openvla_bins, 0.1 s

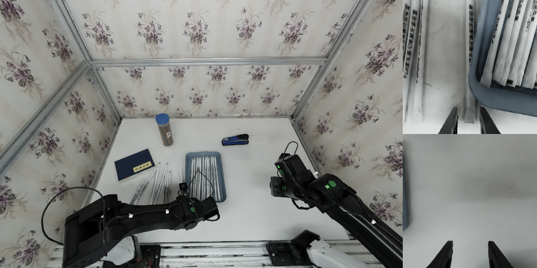R 292 198 649, 3 22 97, 100 5 -5, 39. L -63 326 719, -12 28 95, 97 -16 17, 24. Camera 789, 0 -65 -76

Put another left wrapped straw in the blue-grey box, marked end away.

128 128 128 128 128 128 113 128 129 130 128 128 128 68
